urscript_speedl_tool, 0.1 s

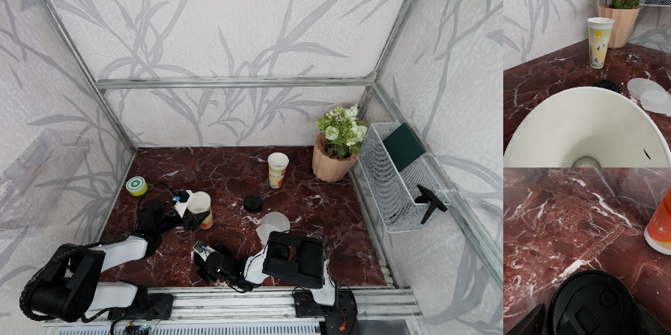R -180 873 279, -67 58 47, 57 -1 82, 84. L -199 755 430, 73 28 62, 65 -1 -76, 79. Camera 894, -1 77 63, 100 1 0

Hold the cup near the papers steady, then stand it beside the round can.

speedl(in_tool([0.009, 0.012, 0.004, 0.00, 0.00, 0.00]), a=5) # right
rq_move(41) # right
speedl(in_tool([0.000, 0.000, 0.000, 0.00, 0.00, 0.00]), a=5) # left
rq_move(45) # left
